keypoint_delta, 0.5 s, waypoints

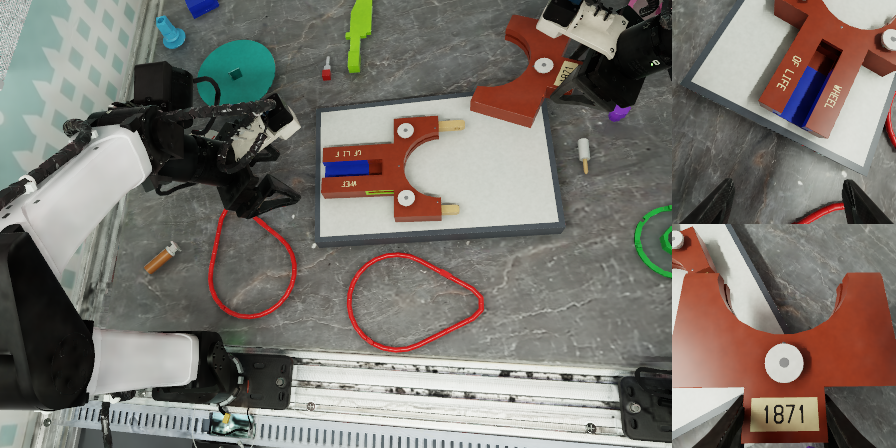R 187 617 391, -54 80 25, 46 4 89, 50. L -207 630 294, 56 82 15, 42 -12 -90, 74. Camera 712, -19 93 32, 98 20 0

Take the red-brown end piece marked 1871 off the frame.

R507536566510494560524488526 L471485494501503560472488532
